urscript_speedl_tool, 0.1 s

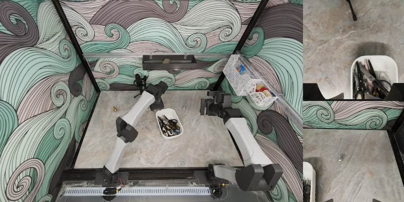R 359 660 467, -1 66 75, 100 -1 2, 73. L 38 702 507, 1 92 39, 97 -11 24, 40. Camera 878, 0 76 65, 100 0 0

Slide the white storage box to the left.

speedl(in_tool([0.000, 0.000, 0.000, 0.00, 0.00, 0.00]), a=5) # right
rq_move(3) # right
speedl(in_tool([0.001, 0.001, -0.004, -0.02, 0.02, 0.00]), a=5) # left
rq_move(116) # left
